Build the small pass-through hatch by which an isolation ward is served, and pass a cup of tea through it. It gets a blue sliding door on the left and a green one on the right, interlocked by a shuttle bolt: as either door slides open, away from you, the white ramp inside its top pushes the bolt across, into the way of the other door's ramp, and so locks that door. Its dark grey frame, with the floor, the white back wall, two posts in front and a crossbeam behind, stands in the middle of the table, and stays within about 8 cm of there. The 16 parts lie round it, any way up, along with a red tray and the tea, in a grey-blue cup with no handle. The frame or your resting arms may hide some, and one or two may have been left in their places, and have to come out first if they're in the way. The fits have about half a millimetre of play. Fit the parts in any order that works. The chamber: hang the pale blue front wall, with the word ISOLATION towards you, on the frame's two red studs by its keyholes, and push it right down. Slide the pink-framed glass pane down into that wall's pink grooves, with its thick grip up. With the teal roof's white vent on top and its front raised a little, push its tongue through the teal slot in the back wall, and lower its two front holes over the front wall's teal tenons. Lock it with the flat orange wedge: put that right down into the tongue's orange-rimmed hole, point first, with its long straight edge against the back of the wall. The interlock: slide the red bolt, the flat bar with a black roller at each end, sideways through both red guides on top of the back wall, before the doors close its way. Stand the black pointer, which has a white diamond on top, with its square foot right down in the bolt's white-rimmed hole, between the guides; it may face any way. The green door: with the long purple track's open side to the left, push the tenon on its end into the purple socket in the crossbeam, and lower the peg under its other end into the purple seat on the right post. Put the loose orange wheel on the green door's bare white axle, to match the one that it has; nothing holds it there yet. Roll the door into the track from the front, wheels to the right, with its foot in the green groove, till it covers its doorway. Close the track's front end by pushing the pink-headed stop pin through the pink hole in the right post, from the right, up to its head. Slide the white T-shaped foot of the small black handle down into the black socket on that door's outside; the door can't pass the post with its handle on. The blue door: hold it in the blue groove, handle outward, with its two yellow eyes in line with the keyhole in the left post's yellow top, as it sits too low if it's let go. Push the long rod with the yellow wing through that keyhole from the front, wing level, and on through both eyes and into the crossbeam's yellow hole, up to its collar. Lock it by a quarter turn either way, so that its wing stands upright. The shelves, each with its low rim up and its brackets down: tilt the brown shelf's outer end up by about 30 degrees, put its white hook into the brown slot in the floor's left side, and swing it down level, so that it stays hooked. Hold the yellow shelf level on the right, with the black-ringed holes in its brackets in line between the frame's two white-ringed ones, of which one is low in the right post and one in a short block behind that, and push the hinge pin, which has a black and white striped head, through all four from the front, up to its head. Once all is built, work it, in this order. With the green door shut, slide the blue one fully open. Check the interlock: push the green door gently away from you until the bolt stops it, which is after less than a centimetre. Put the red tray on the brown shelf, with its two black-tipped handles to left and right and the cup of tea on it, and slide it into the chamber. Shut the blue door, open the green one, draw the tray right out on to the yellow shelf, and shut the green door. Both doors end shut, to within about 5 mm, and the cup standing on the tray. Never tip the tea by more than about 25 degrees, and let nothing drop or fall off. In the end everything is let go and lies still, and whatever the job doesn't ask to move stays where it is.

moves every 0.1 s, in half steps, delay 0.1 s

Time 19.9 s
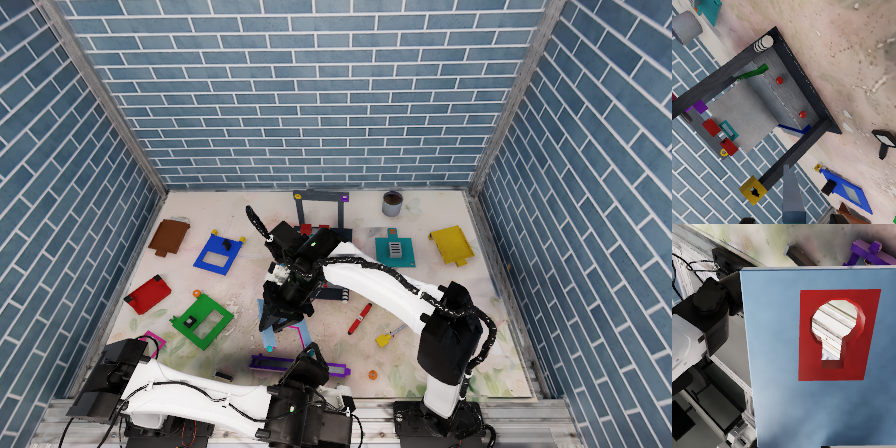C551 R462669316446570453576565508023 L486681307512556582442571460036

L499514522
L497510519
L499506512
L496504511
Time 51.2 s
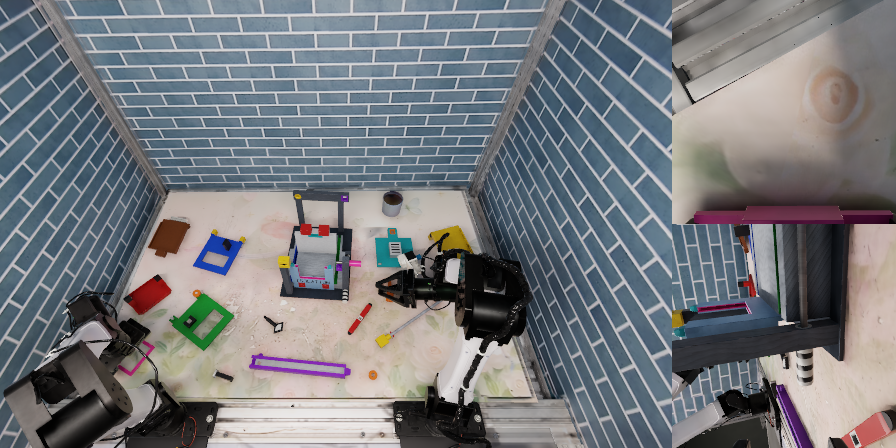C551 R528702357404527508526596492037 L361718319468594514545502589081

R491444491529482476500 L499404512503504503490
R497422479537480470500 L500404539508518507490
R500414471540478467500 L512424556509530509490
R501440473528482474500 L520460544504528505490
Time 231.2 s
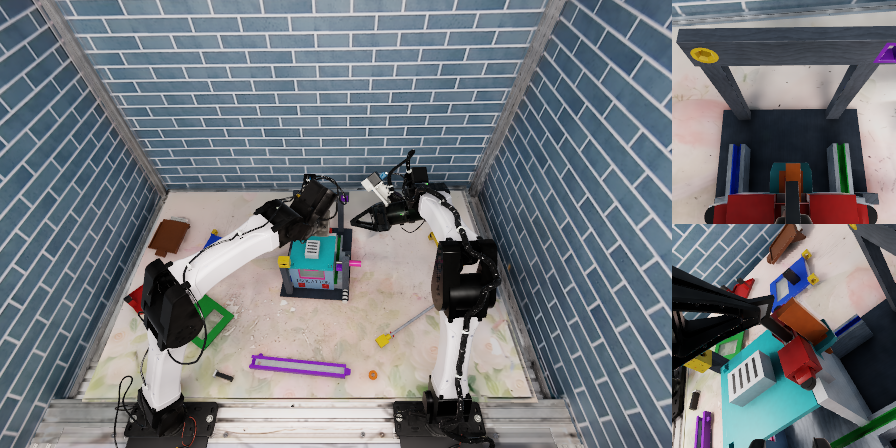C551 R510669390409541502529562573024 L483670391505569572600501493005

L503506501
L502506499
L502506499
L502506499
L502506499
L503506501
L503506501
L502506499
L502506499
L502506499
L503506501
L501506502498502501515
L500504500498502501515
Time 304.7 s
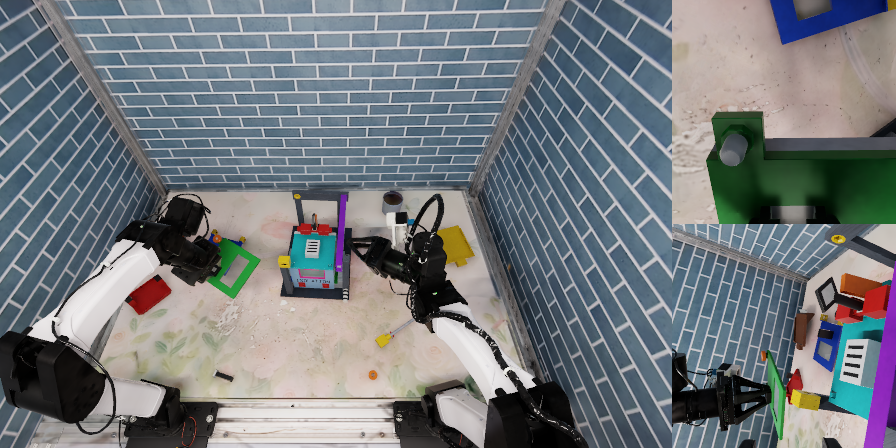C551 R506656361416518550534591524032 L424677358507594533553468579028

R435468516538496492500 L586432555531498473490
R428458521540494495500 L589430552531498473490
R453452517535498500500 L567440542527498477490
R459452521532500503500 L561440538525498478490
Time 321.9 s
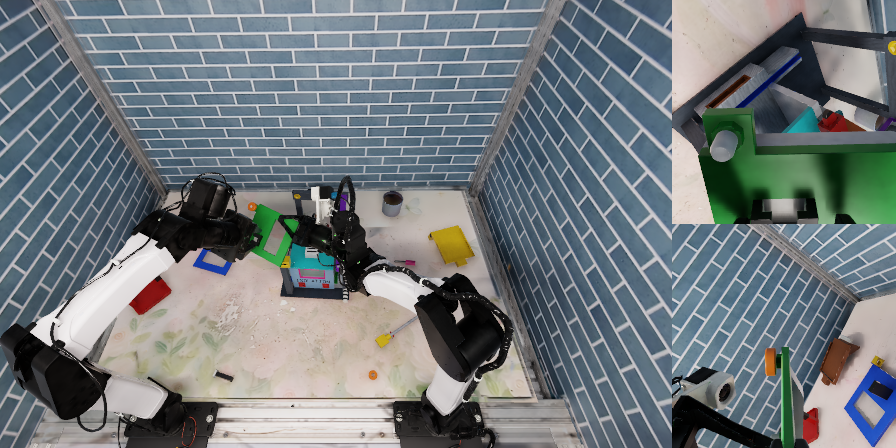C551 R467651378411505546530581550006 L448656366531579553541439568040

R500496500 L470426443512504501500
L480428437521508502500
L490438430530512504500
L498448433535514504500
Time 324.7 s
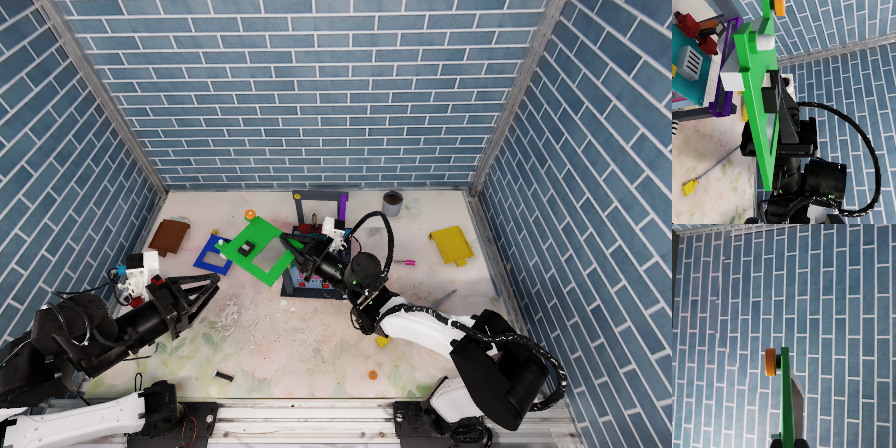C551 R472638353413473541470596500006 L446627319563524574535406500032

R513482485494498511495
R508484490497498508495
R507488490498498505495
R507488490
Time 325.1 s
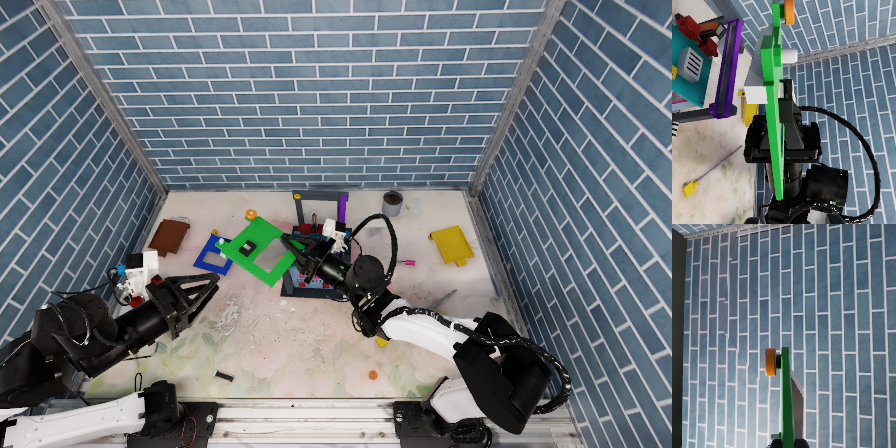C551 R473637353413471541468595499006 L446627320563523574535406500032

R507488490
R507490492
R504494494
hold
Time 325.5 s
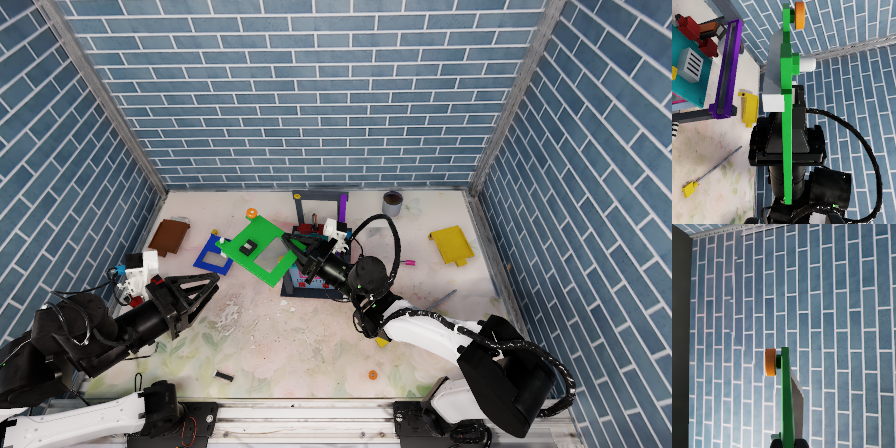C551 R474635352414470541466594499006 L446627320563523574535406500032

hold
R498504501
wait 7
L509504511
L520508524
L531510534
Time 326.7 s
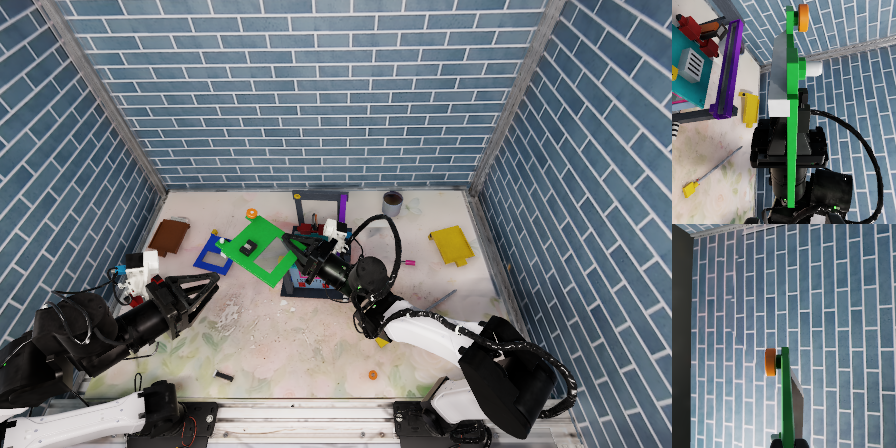C551 R474636351414470540466594498006 L446628321561524575534406502032

L542508536502504499500
L547506531504506498500
L539498522503506497500
L532490516506506495500
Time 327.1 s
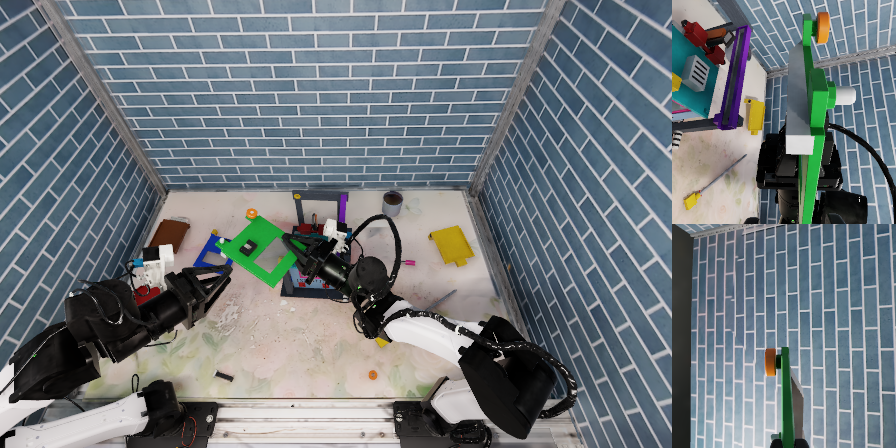C551 R474636351414470540466594498006 L451631326561526575536407503032

L525486517506504493500
L522488519506504495500
L521490517505502496500
L522494514
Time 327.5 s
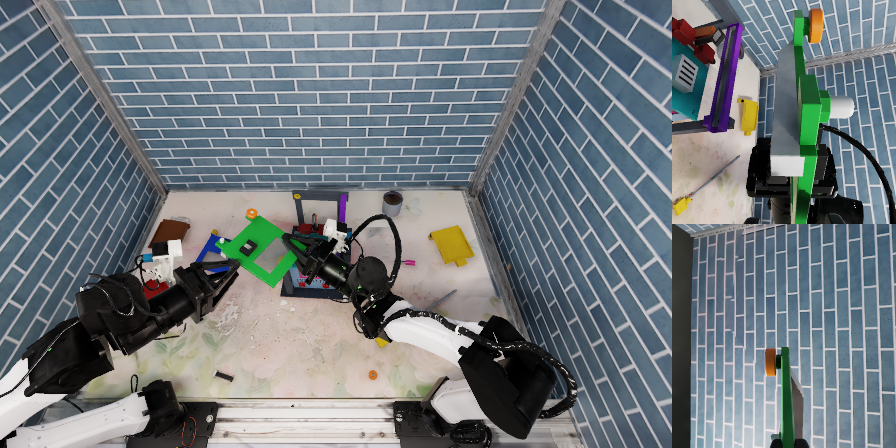C551 R474636351414470540466594498006 L453630329562524575534406502032

L522496514
L520496515
L517496512
L512494508
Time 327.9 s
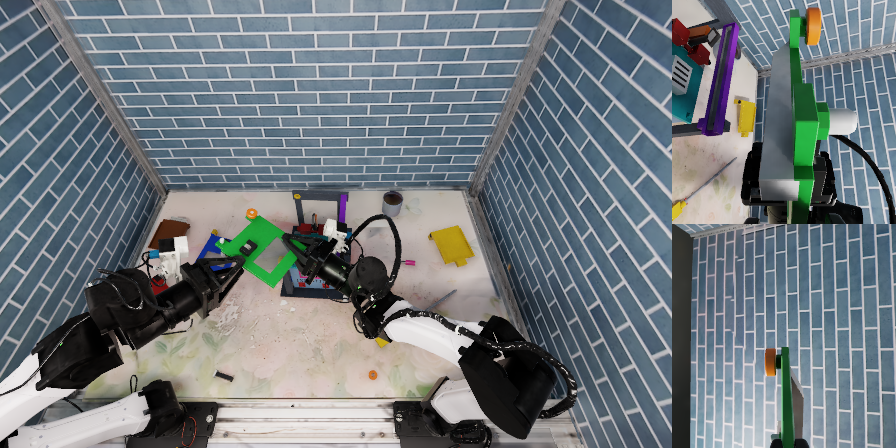C551 R474636351414470541466594498006 L455630331562523575533406502032

L510494502
L508494503
L506496504
L506496504
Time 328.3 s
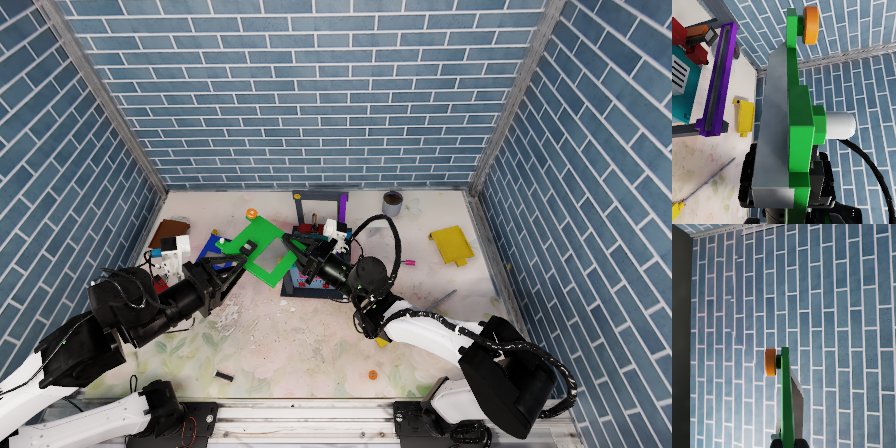C551 R474636351414470541466594498006 L455630331563522575533405501032

L505498502
L505498502
hold
hold
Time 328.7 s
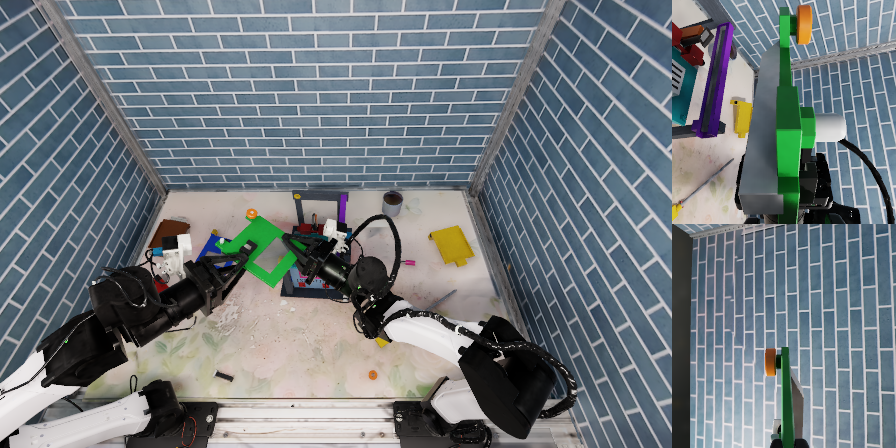C551 R474636351414470541466594498006 L456630331563522575533406500032

hold
hold
L499500498500500500468
L499500498500500500468
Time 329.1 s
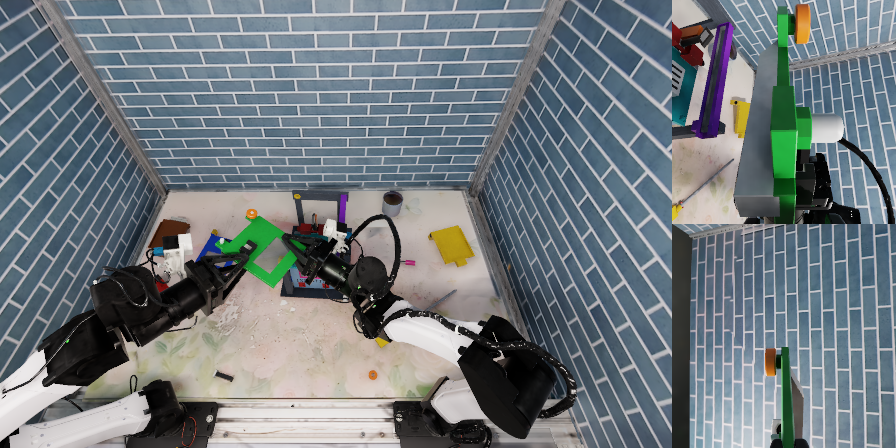C551 R474636351414470541466594498006 L456630331562522575534406500009

L499500498500500500488
L500494500501500497494
L500494500501500497494
L500494500501500497494
L500494500
L500494500
L500494500
L501494497
L501494497
L500494500
L498494501
L500494500
L501494497
L501494497
L500494500
L500494500
L500494500
L502496499
R500500500500500500515 L500496500
R500500500500502500515 L500496500
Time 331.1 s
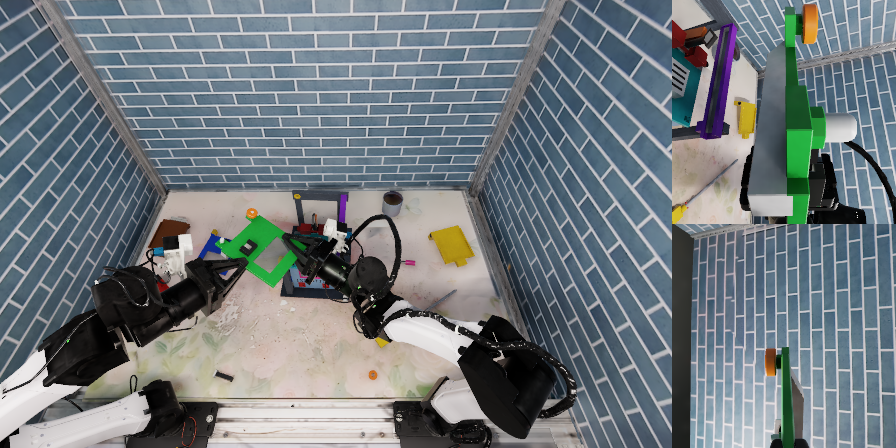C551 R474636351414470541466594499013 L456630331563522575533406500006

R500500500500502500512
hold
L498504501
hold
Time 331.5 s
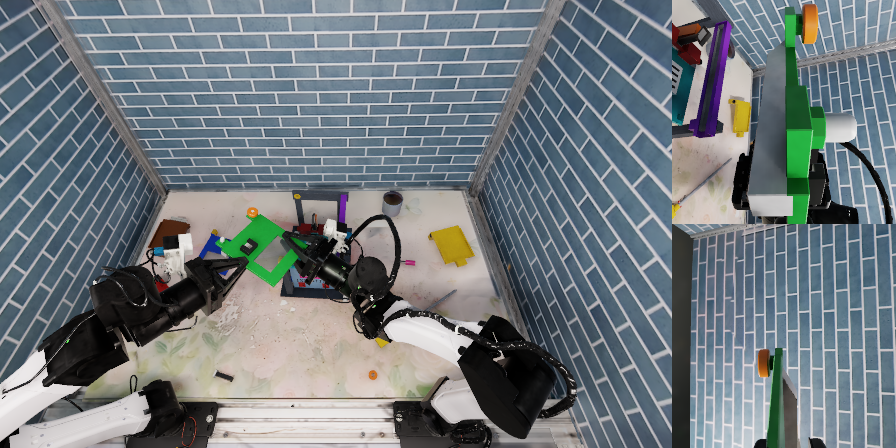C551 R473636351414470541466594499020 L456630331563521574532405500006

R515506495
R530510489
R547518477
R557518470
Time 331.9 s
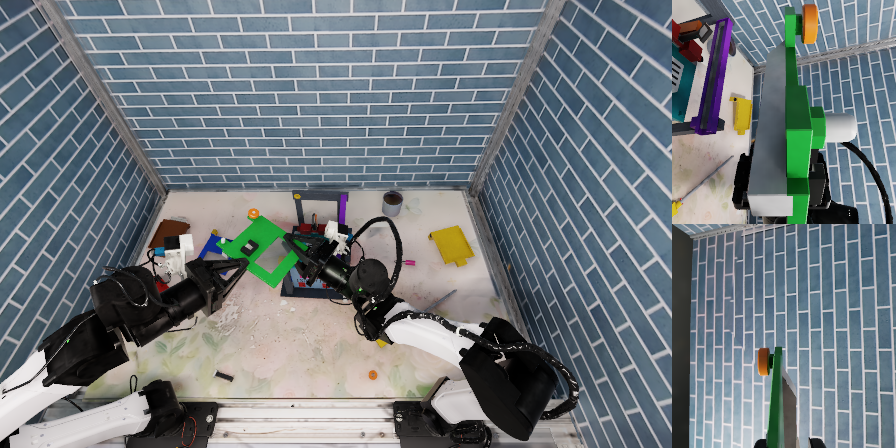C551 R476637350414470541467594498020 L457630331564523574533406500006

R558520469498500501500 L497498503
R556520468497498499500 L497496503
R542526468490498493500 L497496503
R530532469484496490500 L496498502
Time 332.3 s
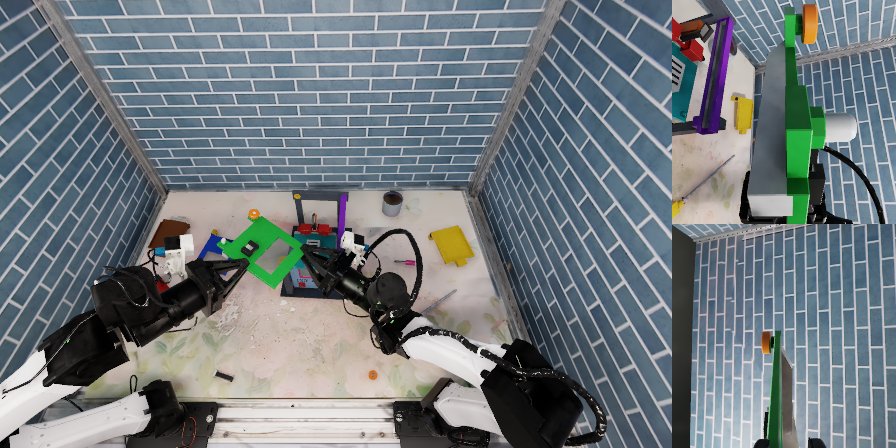C551 R485640344414472543468595498020 L456630331564522574533406500006

R519544469476496480528
R515560471468498473528
R513576470463498466515
R510592469458500460500 L502504499
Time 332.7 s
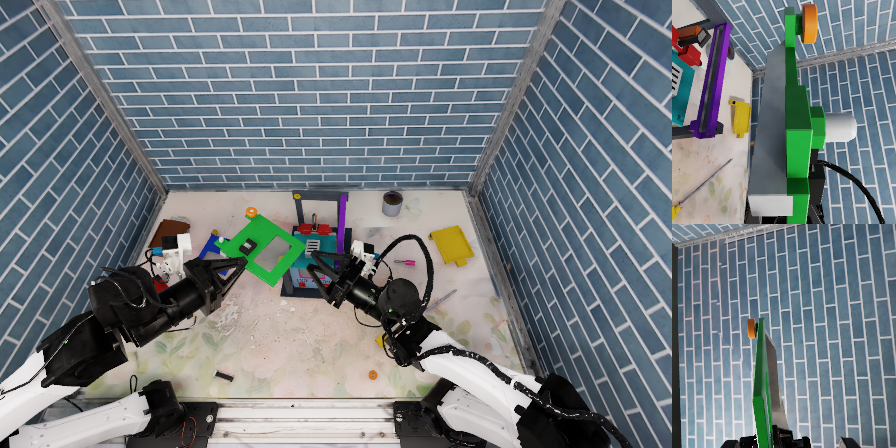C551 R488645339411486544478597487047 L456629331563521575532405499006

R510604469456500456500 L502504499
R515604469457502454500 L502504499
R521594469462502454500 L502504499
R525584467466502454500 L502504499
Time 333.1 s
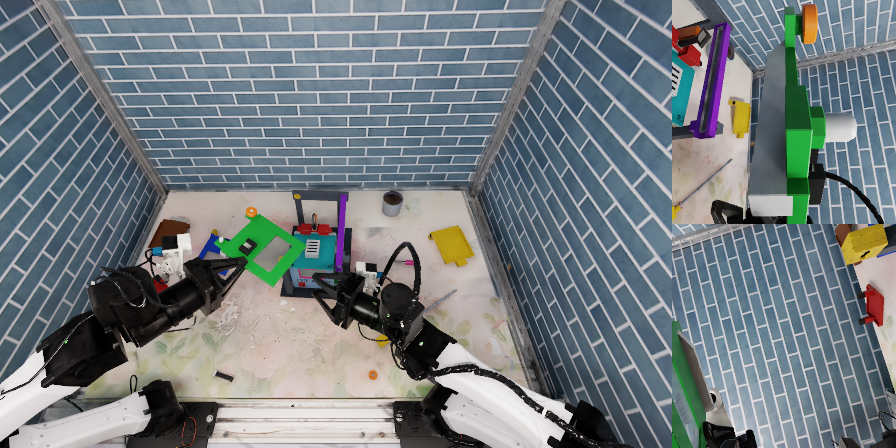C551 R490660333411515542500594467047 L456629331563521575532405499006

R530580464468502453500 L501504502
R533580461470502452500 L501504502
R539578460471502451500 L501504502
R543574459473500451500
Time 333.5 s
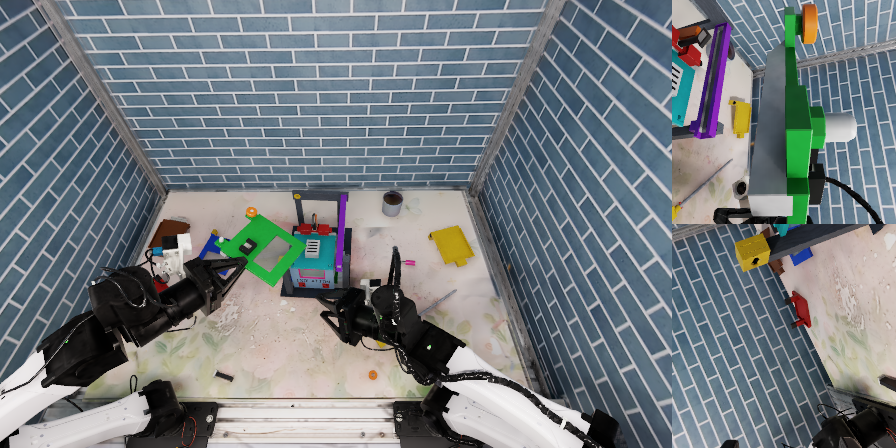C551 R492670327415538537519587454047 L456630331563521575533405499006

R548570461476500452500
R550568460476500452500
R554566460478498451500
R554564460477498449500
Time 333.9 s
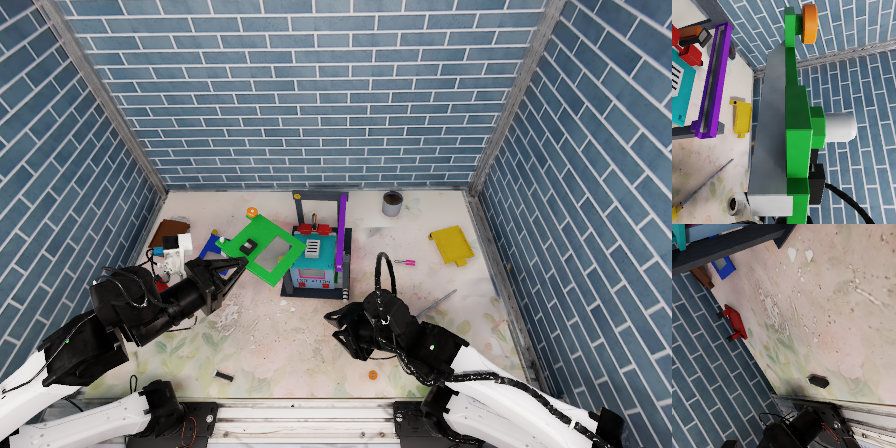C551 R498680320427561529540573445047 L456630331563522575533406500006

R558558463479498448500
R558554463479496448500
R561550466479496448500
R561548466481496447500
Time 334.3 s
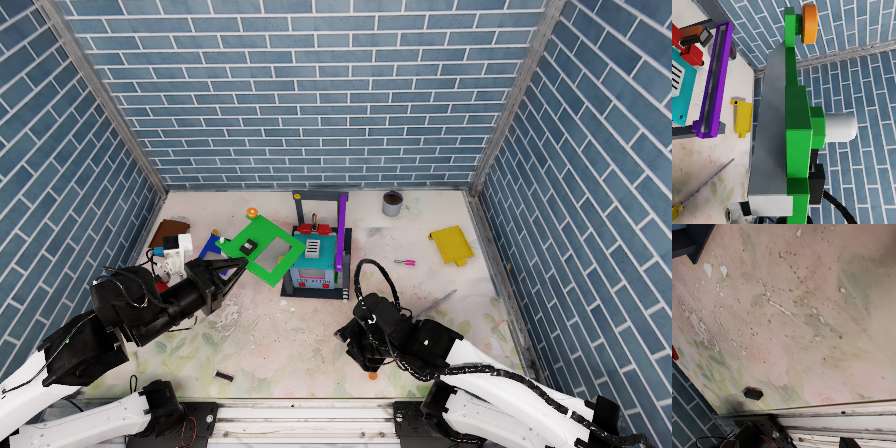C551 R505689314443581518558554439047 L456630331563522575533406500006

R561544466481494447500
R562540468481494447500
R563536474481494449500
R560532477484494450500
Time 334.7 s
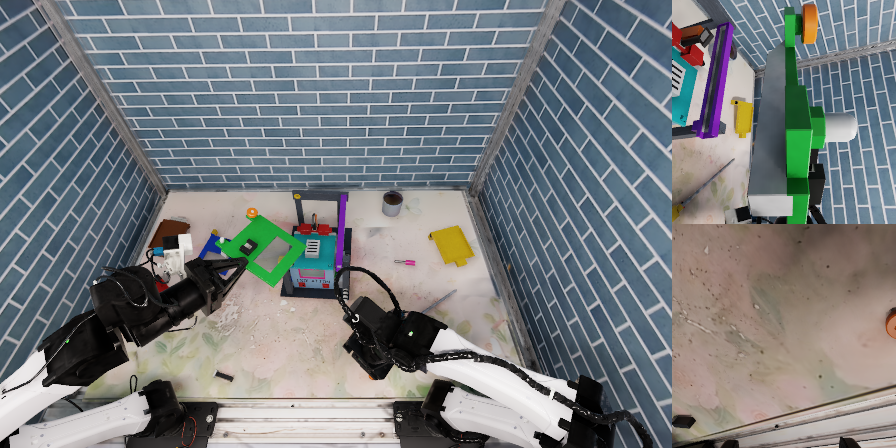C551 R512696309467594505573528437047 L456630331563522575533406500006

R547520483489496461500
R540516486491496467500
R537514490491496471500
R535516491491496471500
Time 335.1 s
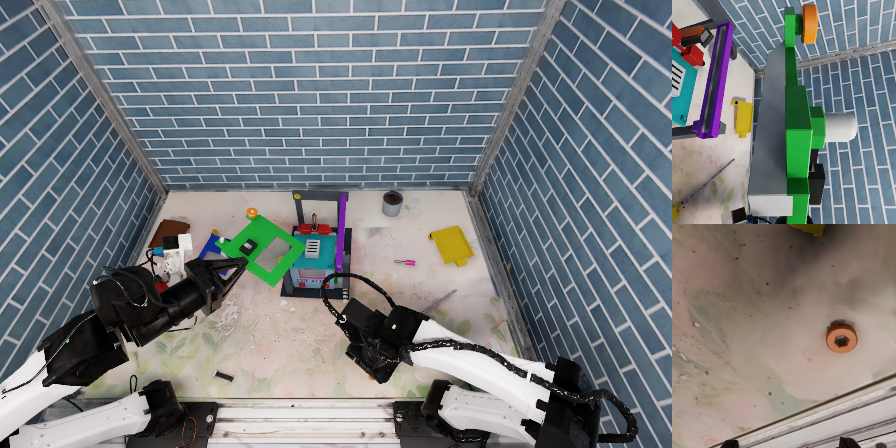C551 R516699307480598499577515439047 L456630331563522575533406500006

R532514492493498475500
R526506495496500482500
R524504496497500484500
R524506496497500484500
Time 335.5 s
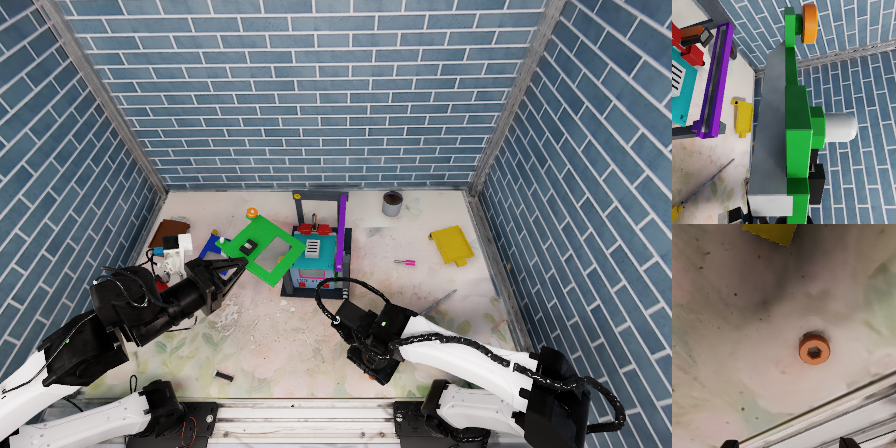C551 R518702306488599496580507440047 L456630331563522575533406500006

R524510496496500482500
R526510495497500484500
R524506496498500486500
R523504496499500487500
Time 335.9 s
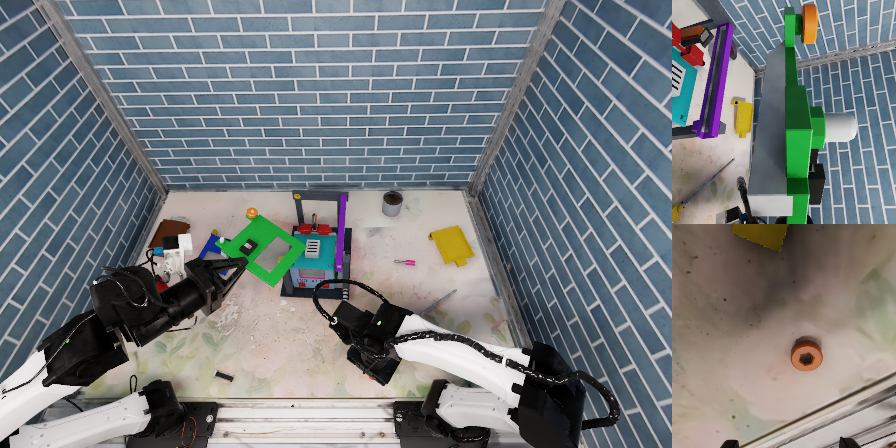C551 R519703306491599495580504441047 L456630331563522575533406500006

R522504495497502488500
R522502495498502490500
R522502495498502490500
R522502495498502490500
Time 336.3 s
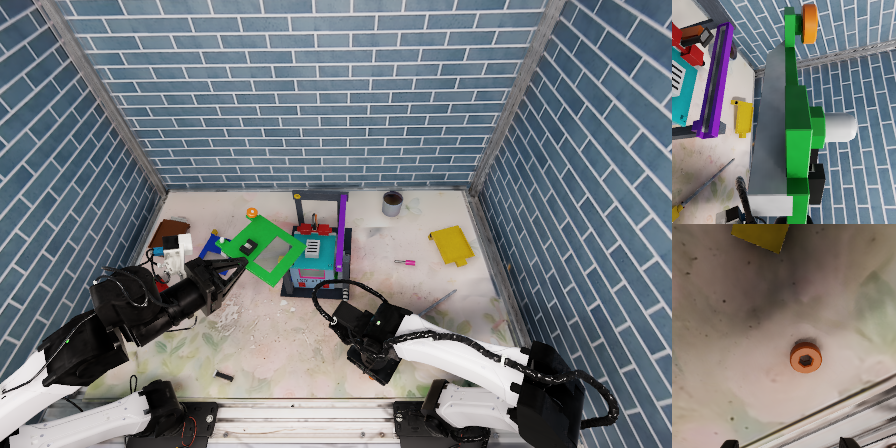C551 R519703306492600494581503441047 L456630331563522575533406500006

R520502495498502490500
R514502496499502494500
R508502499
R504502500
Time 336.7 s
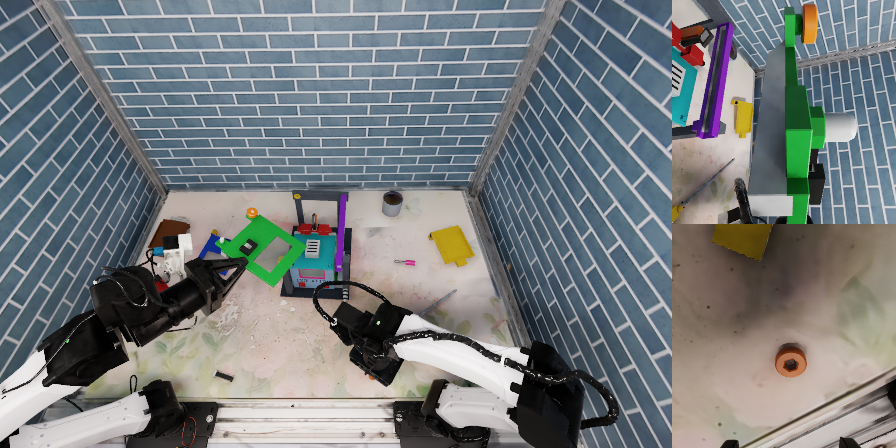C551 R521703306495600494581500441047 L456630331563522575533406500006

hold
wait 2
R500516500500504500500
R500532500500506500500
R498550501500510500500
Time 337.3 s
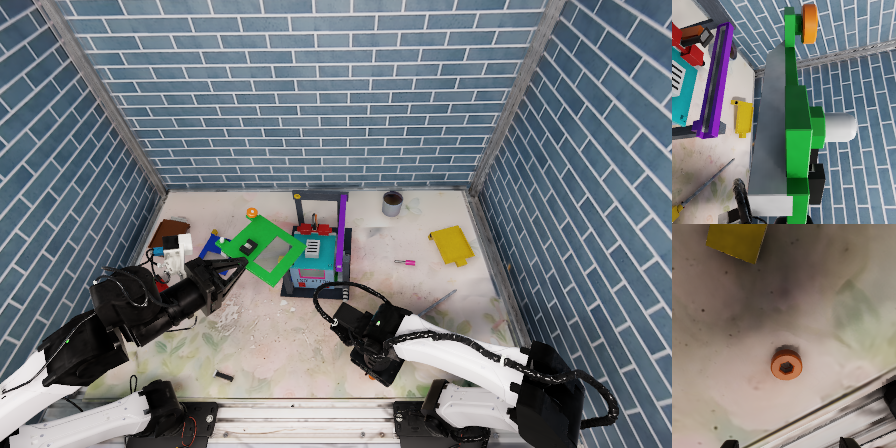C551 R522706305498600493580498440047 L456630331563522575533406500006

R494554505501512502500
R488550508504512505500
R483530512505508506500
R482524513506506508500
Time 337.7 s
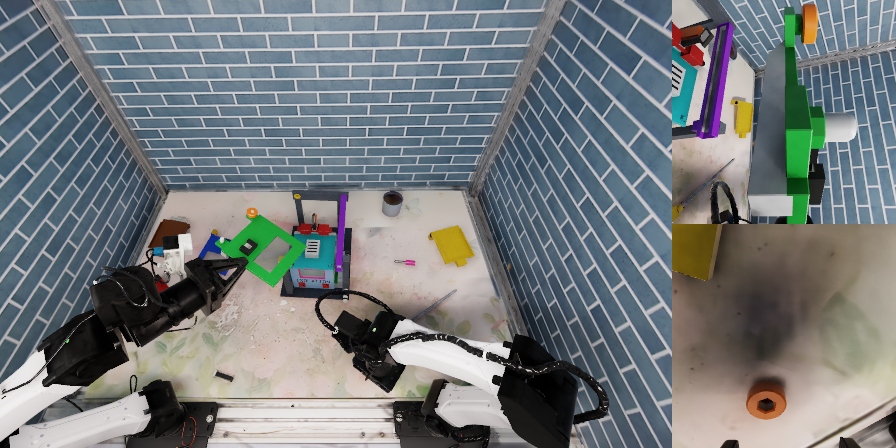C551 R524713304499600492577496437047 L456630331563522575533406500006

R483522512505504506500
R488526508502502505500
R490524507
R490518507502502505500
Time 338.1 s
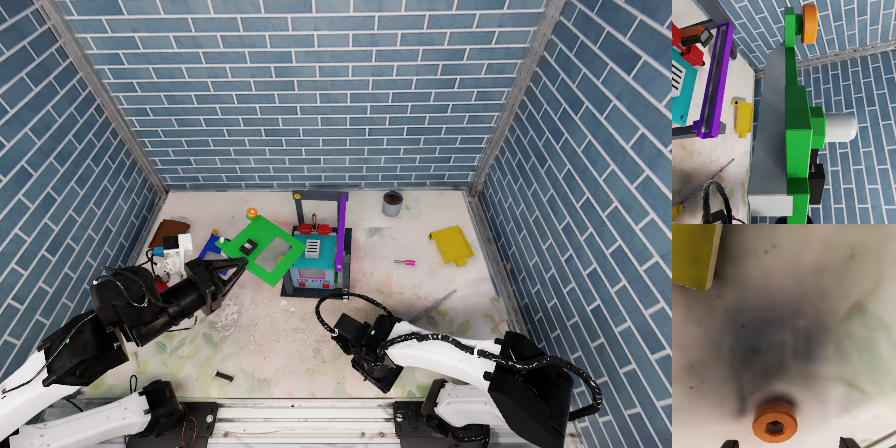C551 R523716305498600493577497436047 L456630331563522575533406500006

R490516507502502505500
R490518507
R492520506
R492516506
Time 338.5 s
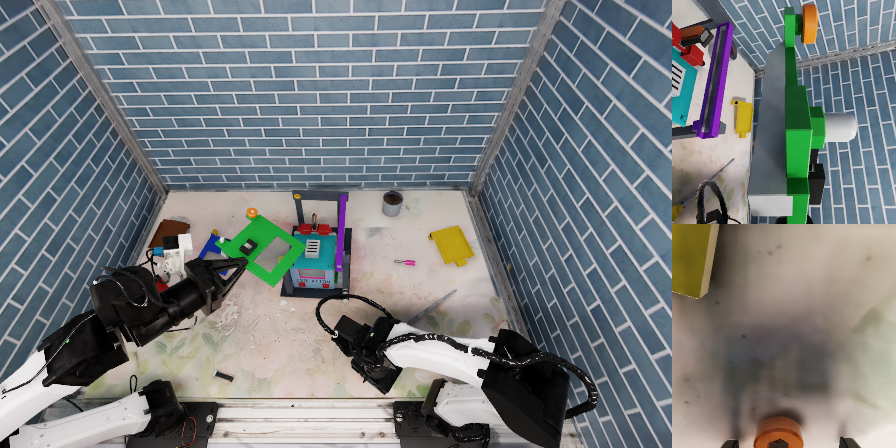C551 R523719305498600493577497436047 L456630331563522575533406500006

R492510506
R492504506
R494504505
R495504504
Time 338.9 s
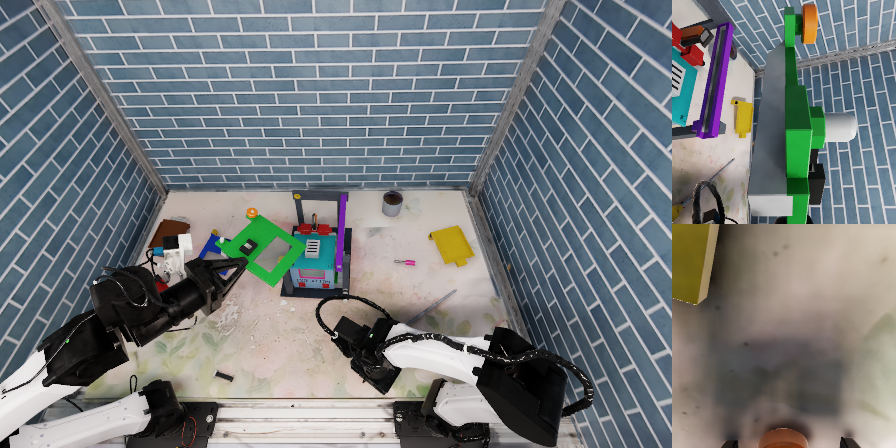C551 R522720305497600494577498436047 L456630331563522575533406500006

R495504504
R497502503
R497502503
R496502502
R496502502
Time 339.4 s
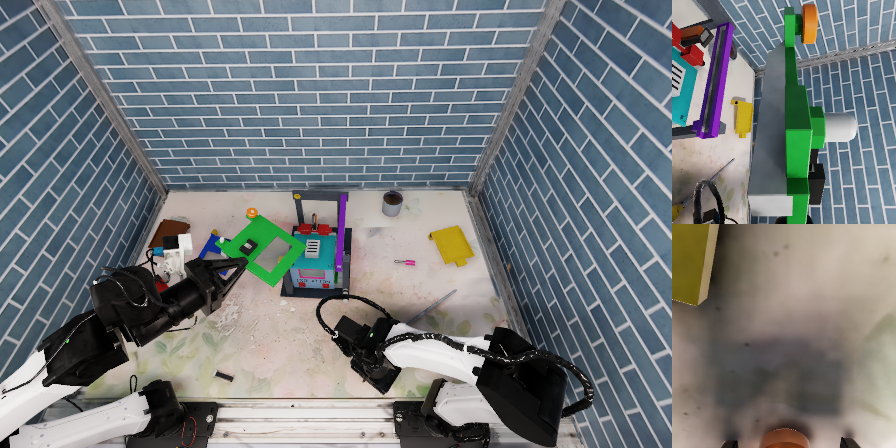C551 R522720305497600493577498436047 L456630331563522575533406500006

R496502502
R496502502
hold
R498502501500502500460
R500502500500500500460
R504502498499500498472
R505502498499500498480
